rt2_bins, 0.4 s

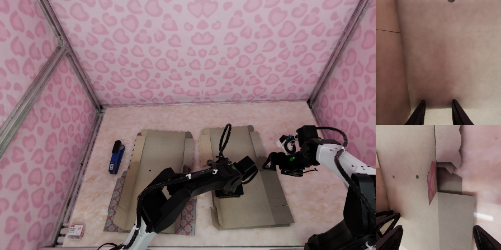R 315 -251 79, 21 44 -87, -3 -89 -46, 86. L 254 -60 20, 18 -8 -98, 1 -100 8, 31. Camera -100 65 897, 63 2 -78, -3 -100 -5

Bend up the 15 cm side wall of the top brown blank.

0 106 123 114 122 117 128 6 128 128 128 128 128 128 162
